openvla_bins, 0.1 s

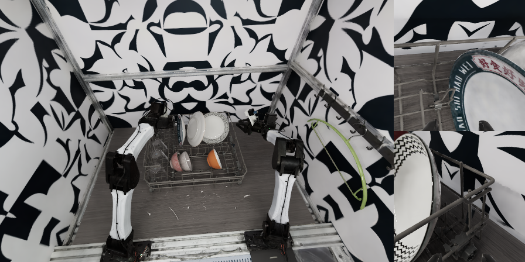R 264 -48 1020, -79 -24 56, 58 -57 58, 27. L -154 -51 967, 25 -7 96, 96 -7 -26, 30. Camera 862, -1 -69 -73

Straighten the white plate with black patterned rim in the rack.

128 128 128 128 128 128 76 128 128 128 128 128 128 87
